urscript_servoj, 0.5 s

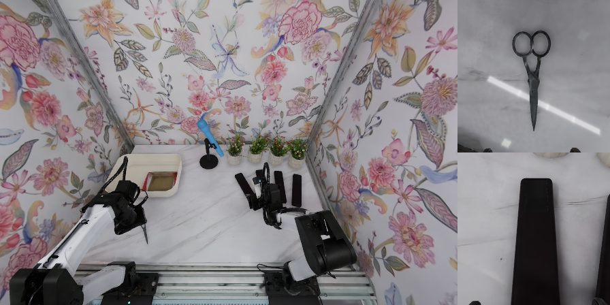R joints 13 87 27 25 -9 -5, 360 -192 67, 75 33 -57, 40 -92 -1, 72. L joints -1 66 47 -65 -4 -29, 190 315 108, 11 7 -99, 48 -88 -1, 51. Camera -112 -68 870, 68 0 -73, 0 -100 0
servoj([0.2280, 1.5230, 0.4668, 0.4417, -0.1508, -0.0951]) # right
rq_move(60) # right
servoj([-0.0110, 1.1493, 0.8239, -1.1315, -0.0663, -0.4989]) # left
rq_move(116) # left

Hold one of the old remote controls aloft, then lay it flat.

servoj([0.2462, 1.6788, 0.4905, 0.5785, -0.1358, -0.0840]) # right
rq_move(87) # right
servoj([0.0085, 1.2119, 0.7324, -0.9989, -0.0263, -0.4737]) # left
rq_move(119) # left
